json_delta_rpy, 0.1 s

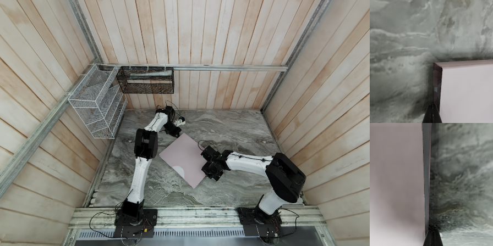R 204 -67 16, 6 21 -97, -66 -72 -20, 0. L 477 108 16, -4 -44 -90, -65 -68 36, 0. Camera -126 72 876, 65 -1 -76, -1 -100 1

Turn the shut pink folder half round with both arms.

{"right": {"position": {"x": -0.5, "y": 0.3, "z": 0.3}, "rotation": {"roll": -0.1, "pitch": 0.1, "yaw": -0.1}}, "left": {"position": {"x": 0.3, "y": 0.1, "z": 0.0}}}
